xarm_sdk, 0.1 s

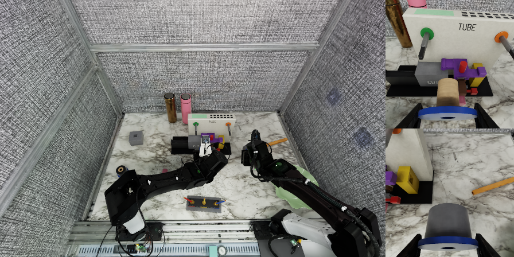R 303 -215 171, 74 -5 -67, -5 -100 2, 62. L 314 2 192, 91 -6 -41, -4 -100 6, 61. Camera -118 64 887, 63 0 -78, -1 -100 -1
right.set_servo_cartesian([302.8, -214.8, 170.5, 178.0, -47.6, -1.1])
right.set_gripper_position(564)
left.set_servo_cartesian([314.3, 2.2, 191.8, 172.1, -65.3, 4.9])
left.set_gripper_position(559)

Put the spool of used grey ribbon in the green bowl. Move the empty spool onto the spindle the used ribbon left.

right.set_servo_cartesian([287.8, -235.9, 172.2, 178.7, -40.5, 1.1])
right.set_gripper_position(189)
left.set_servo_cartesian([309.7, -34.9, 189.0, 168.1, -65.1, 9.2])
left.set_gripper_position(185)
